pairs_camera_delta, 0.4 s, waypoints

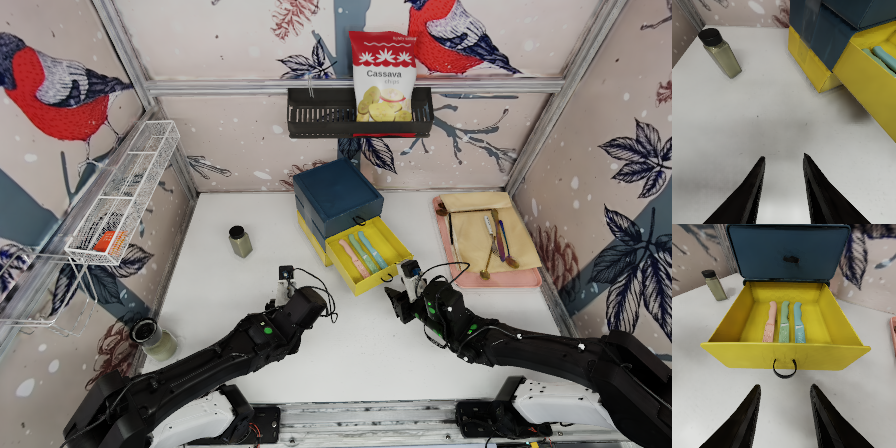R 154 159 848, -46 -31 83, 86 -39 33, 52. L -110 192 823, -7 -16 98, 100 -5 6, 37. Camera 883, 1 -64 -77

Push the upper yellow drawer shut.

R: position x=+0 y=-2 z=+3 rotation rx=+4.4 ry=-1.1 rz=+2.1 grip=+1 | L: position x=+0 y=+0 z=+0 grip=+1
